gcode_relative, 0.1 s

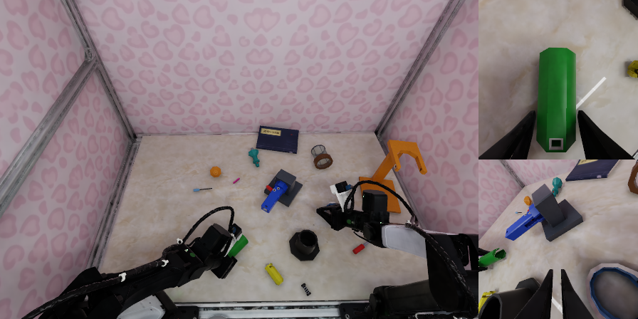R 311 -201 67, 55 64 -54, 48 -76 -43, 12. L 177 129 24, 35 -35 -87, -69 -72 2, 62. Camera -108 85 871, 63 -1 -78, -1 -100 0

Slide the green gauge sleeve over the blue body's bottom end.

T1 G91 G1 X0.0 Y0.0 Z0.0 A0.0 B0.0 C0.0 S11.5
T2 G91 G1 X0.0 Y0.0 Z0.0 A0.0 B0.0 C0.0 S62.4
